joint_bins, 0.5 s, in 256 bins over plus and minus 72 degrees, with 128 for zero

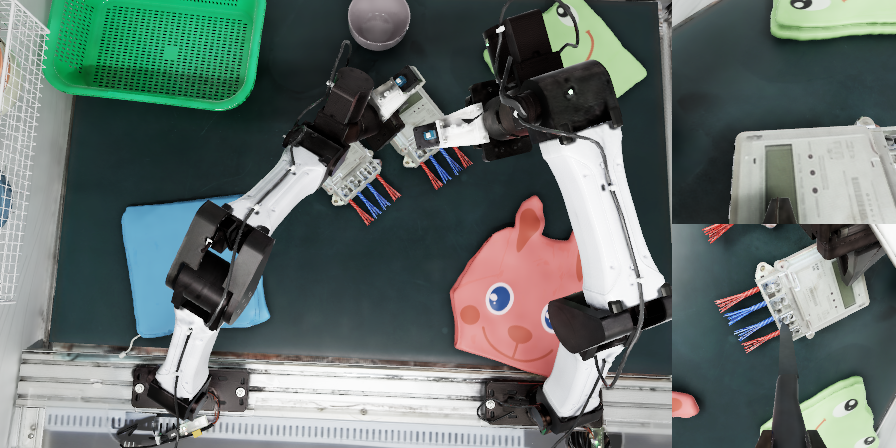R joints 20 126 136 -88 -2 -85, 427 -138 212, 20 10 -98, 94 27 22, 18. L joints -29 135 94 4 21 16, 511 -40 64, 48 -67 -57, -82 -58 -1, 0. Camera 175 59 940, 13 1 -99, 4 -100 0

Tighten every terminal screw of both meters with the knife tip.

128 128 128 128 128 128 0 128 128 128 128 128 128 0
